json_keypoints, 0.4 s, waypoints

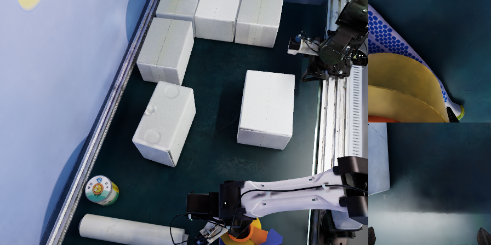R 126 -170 87, 37 -1 -93, -1 -100 1, 96. L 286 368 56, -1 0 -100, 82 -57 -1, 34. Camera 304 477 896, 19 -40 -90, -96 -25 -10
{"right": {"points": [81.0, -168.6, 198.2, 126.2, -112.5, 86.2, 125.3, -228.0, 87.5]}, "left": {"points": [287.4, 367.2, 175.5, 307.8, 352.2, 55.2, 263.6, 382.8, 55.9]}}

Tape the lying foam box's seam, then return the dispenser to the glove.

{"right": {"points": [81.1, -168.7, 198.2, 126.4, -112.0, 86.2, 125.4, -228.7, 87.5]}, "left": {"points": [289.5, 368.0, 165.1, 321.2, 344.9, 44.8, 255.1, 390.4, 45.4]}}
